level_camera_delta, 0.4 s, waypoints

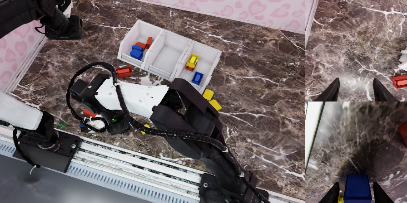R -102 694 249, 13 99 4, -29 0 96, 53. L -276 563 524, -1 92 40, 100 0 2, 51. Camera 714, 0 90 43, 100 -1 0

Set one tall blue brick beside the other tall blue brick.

R500500500500502500458 L500500500500501500501
